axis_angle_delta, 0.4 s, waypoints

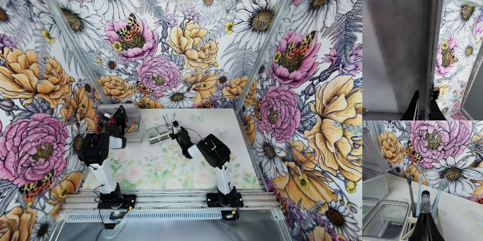R 443 -5 151, 91 42 -6, 42 -90 10, 8. L 506 334 268, 93 4 37, -37 -1 93, 15. Camera -149 -51 902, 65 -1 -76, -1 -100 0

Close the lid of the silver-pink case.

right position: 0.0 0.0 -0.2; rotation: -0.61 0.78 -0.14 0.3; gripper: 1.8
left position: 0.0 0.0 -0.1; rotation: 0.01 0.69 0.72 0.4; gripper: 6.5
